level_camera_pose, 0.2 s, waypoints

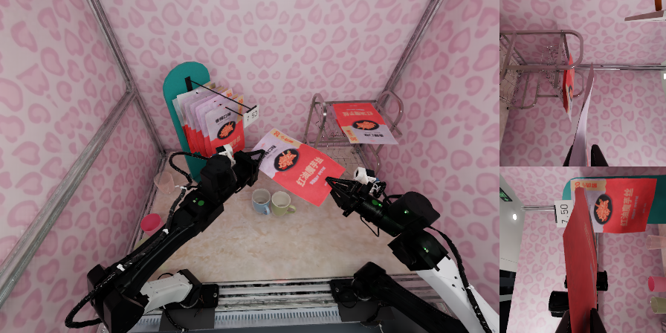R 220 463 346, -77 -10 64, -8 99 7, 12. L 34 455 448, 63 2 78, 1 -100 2, 11. Camera 870, 0 75 66, 100 0 0
R555616337423490564492599507012 L509614362563502578501400502011

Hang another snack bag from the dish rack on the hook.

R555616336423490563492600506006 L509614362563502578501400502001
